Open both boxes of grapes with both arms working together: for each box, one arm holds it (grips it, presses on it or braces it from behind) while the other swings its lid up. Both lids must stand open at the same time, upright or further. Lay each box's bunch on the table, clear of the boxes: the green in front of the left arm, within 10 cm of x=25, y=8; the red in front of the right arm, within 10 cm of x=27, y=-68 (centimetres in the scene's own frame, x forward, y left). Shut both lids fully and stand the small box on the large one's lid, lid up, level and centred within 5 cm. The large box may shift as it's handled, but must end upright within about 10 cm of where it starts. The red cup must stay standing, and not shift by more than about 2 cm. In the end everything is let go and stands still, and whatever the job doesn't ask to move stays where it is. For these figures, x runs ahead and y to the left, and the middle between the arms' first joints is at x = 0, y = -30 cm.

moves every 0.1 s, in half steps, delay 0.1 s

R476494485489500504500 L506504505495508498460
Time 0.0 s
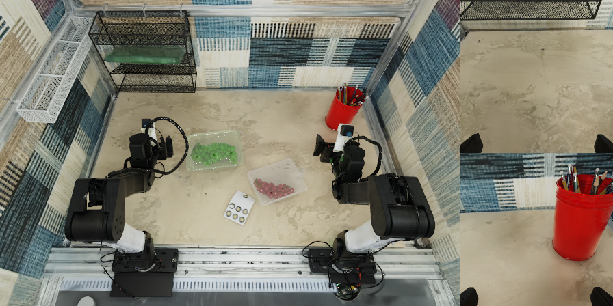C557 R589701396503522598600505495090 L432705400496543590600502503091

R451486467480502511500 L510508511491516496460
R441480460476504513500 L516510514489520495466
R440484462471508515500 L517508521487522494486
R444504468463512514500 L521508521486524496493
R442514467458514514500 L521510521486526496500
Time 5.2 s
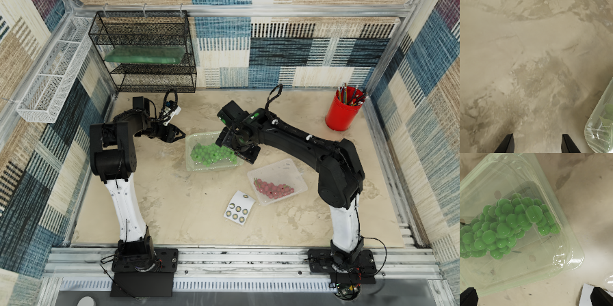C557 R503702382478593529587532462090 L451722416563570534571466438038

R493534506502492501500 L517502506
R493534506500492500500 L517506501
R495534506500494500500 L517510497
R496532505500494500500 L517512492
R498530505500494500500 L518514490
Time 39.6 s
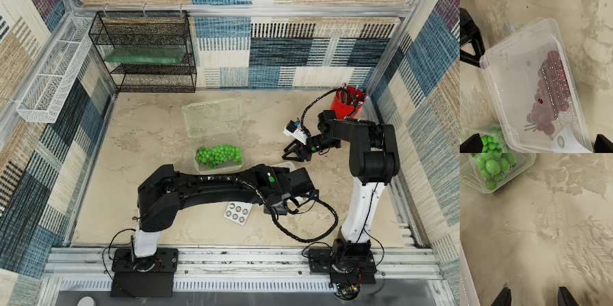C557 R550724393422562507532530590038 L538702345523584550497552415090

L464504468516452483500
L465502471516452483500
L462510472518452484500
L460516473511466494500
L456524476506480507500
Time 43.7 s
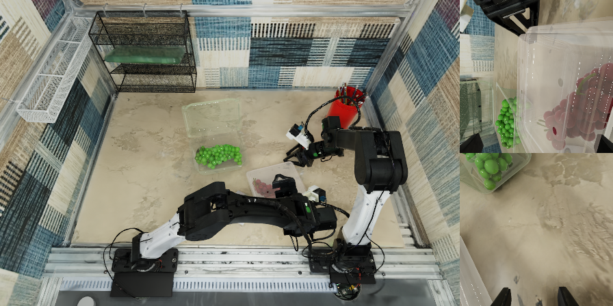C557 R551724389423562515542531585038 L540707351492552585522584451090

R501504503 L474426534496488480500
R503502503 L473428536492486479500
R503502503 L472434538490484478500
R502502505 L472444542490484478500
R502502505 L469452545490484478500
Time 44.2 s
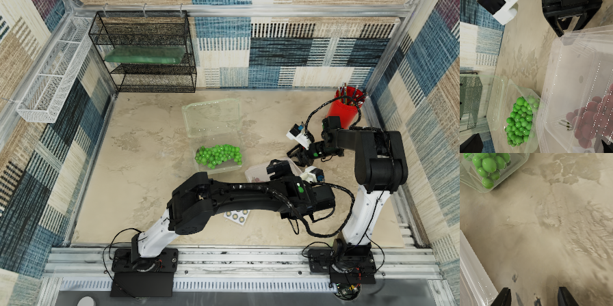C557 R552724389423562516542531585038 L537695358492555583537579451090

R528494497494512504500 L478474525491488485500
R554486487487526505500 L487492505493492490500
R551486484486524507500 L496502494495496496500
R556478479483528508500 L498510486
R555476475481530509500 L499514482
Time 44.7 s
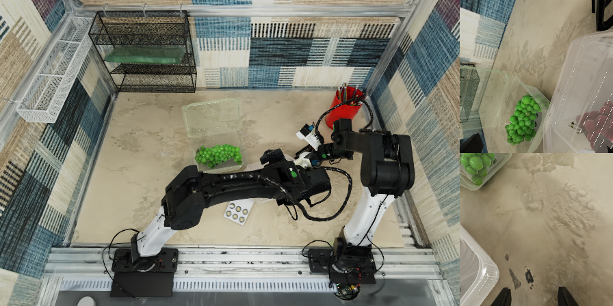C557 R560723389425562522552534578038 L534691363491558581545575452090

R539484472480524511500 L499516482
R545482468477530512500 L479516479
R545480463476534513500 L457516478
R523476440468538512500 L460512482
R498470427465540510500 L479498488
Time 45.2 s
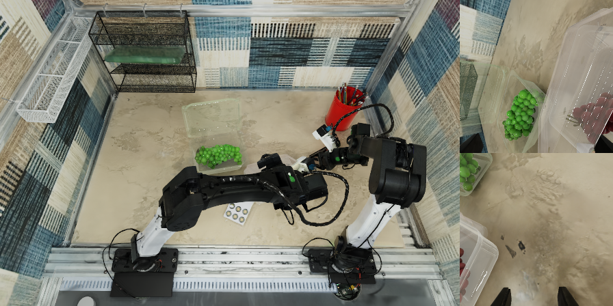C557 R572720384429563532566543562038 L530693360490558581544576451090

R468472420462536507500 L497496492499500493500
R455478420461534504500 L497504492
R460490438465528504500 L495506491
R460496438463530503500 L496504494
R466498440463532503500 L497500497
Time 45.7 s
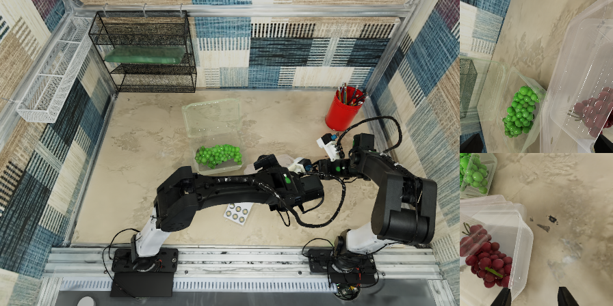C557 R567714370434567535575554538038 L529693359491558581545575451090

R465498442466530502500
R471506463473524501500
R473520481478516501500
R476532496483510499500
R478532505491506500500
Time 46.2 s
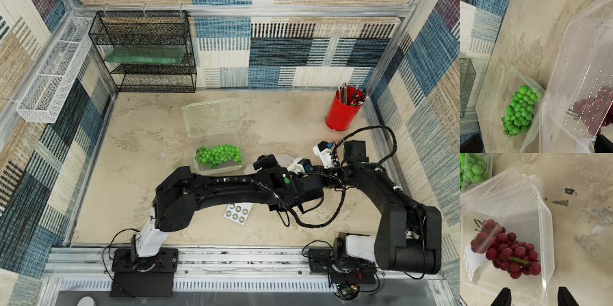C557 R561714361438572533579559520038 L529693359491559580546574451090

R483528512
R490520513
R489516515
R487514514
R483518512
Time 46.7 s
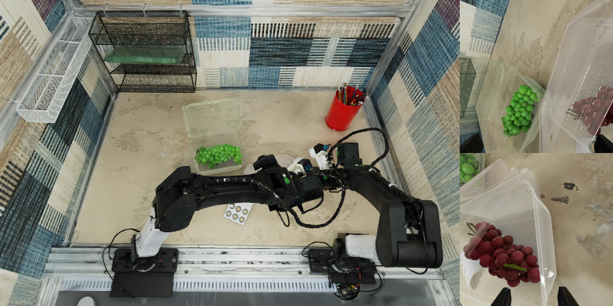C557 R559717362439572533579559516038 L529693359491559580546574451090

R484520510
R484520510
R490516508
R492510507
R495508506
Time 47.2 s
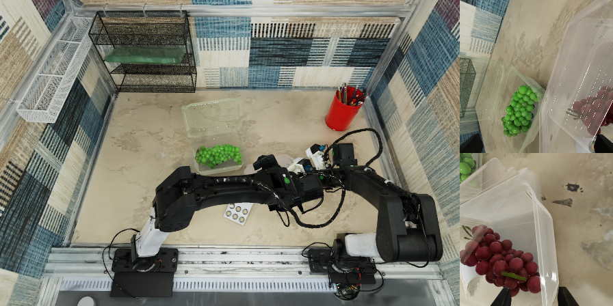C557 R557719363439572533579560516038 L529693359491559580546574451090

R494508504
R495508502
R495508502
R496508500
R497504501
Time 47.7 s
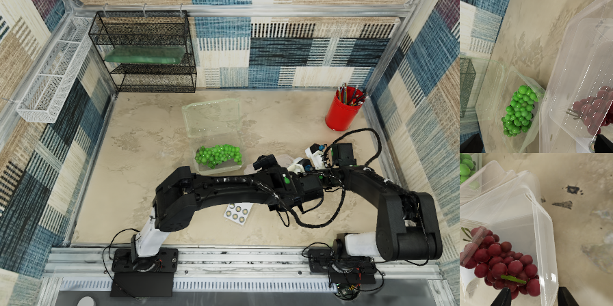C557 R556720363439572533579559516038 L529693359491559580546574451090

hold
hold
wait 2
R504500500500500500495
R510500502500500500495
R508500501500500500492
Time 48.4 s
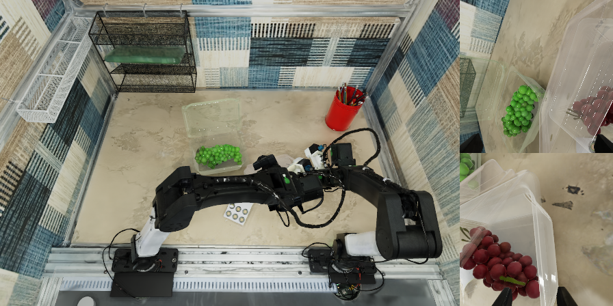C557 R556720364439572532579559516035 L529693359491559580546574451090

R506500501500500500492
R513498501500500500492 L501490522
R520496500500498500492 L502480545
R524496500500498500492 L504476563
R522494499500496500492 L506470579
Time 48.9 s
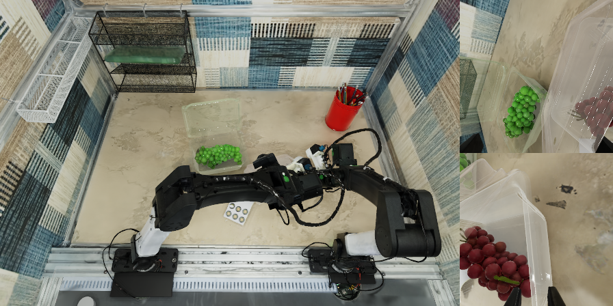C557 R558721364440573533580558515020 L528692361491559580545574450090

R520490500501494503492 L512470580
R519488502501494503493 L516474575
R522490501501494503495 L521480575
R521492498499494502495 L522490578
R514492498499496502495 L521504556
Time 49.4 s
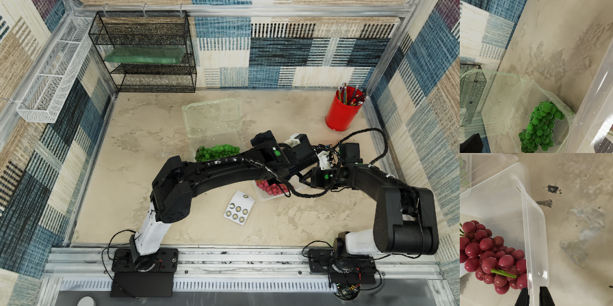C557 R562721364440573532580558517009 L527685374491559581548574452090

R514492498499496502495 L521514551497504503500
R513492495499496502495 L518518548
R515492496499496502506 L521518551
R511492496 L517518541
R510492498 L516518538
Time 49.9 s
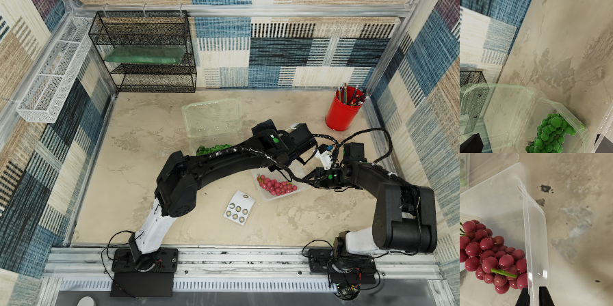C557 R564721364440573532579558518008 L528684384491559580546574451090

R510492498 L518520532
R510492498 L520520533
R510492498 L517520534
R507492499 L516520533
R507492499 L516520533
